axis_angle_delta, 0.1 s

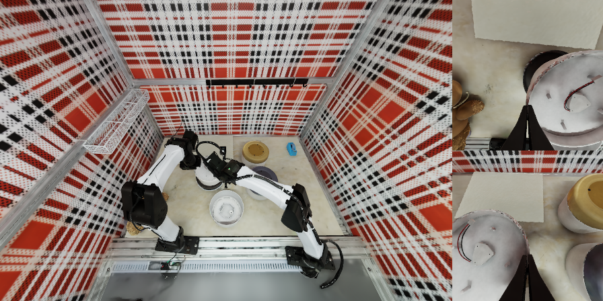R 353 115 164, 67 8 -73, 12 -99 0, 4. L 339 276 159, 19 0 -98, 14 -99 3, 3. Camera -49 62 796, 64 6 -77, 8 -100 -1

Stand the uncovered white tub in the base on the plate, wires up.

right position: 0.7 0.8 -1.6; rotation: 0.85 0.26 0.46 0.9; gripper: 0.0
left position: 0.8 0.5 -1.2; rotation: 0.82 0.05 -0.56 1.7; gripper: 0.0
